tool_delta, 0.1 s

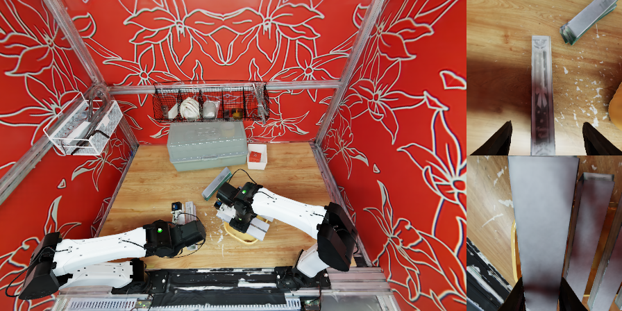R 12 739 300, -6 100 8, 47 -4 88, 32. L -201 745 290, -1 80 60, 98 -11 16, 72. Camera 859, -2 74 67, 100 3 0

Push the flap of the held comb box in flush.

R507507478488515479493 L516507481484496492500
